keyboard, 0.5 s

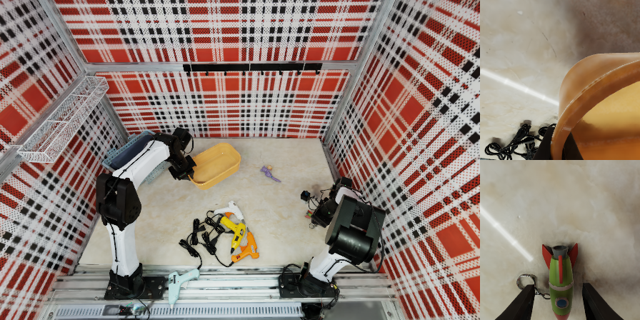R 329 853 385, -15 98 14, 64 -1 77, 48. L -221 746 521, 17 98 7, 80 -18 57, 5. Camera 881, 0 77 64, 100 0 0

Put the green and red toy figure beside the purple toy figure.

R> d1 f2 s1 L> x5
